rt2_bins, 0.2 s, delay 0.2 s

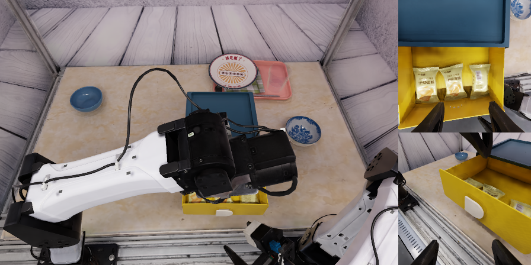R -3 -98 196, 72 59 -37, 63 -77 0, 62. L 100 -76 270, 38 -21 -90, -3 -98 22, 53. Camera -117 -8 747, 57 -2 -82, -3 -100 0

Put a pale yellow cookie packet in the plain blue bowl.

0 128 128 128 128 128 128 71 130 128 109 142 133 133 101
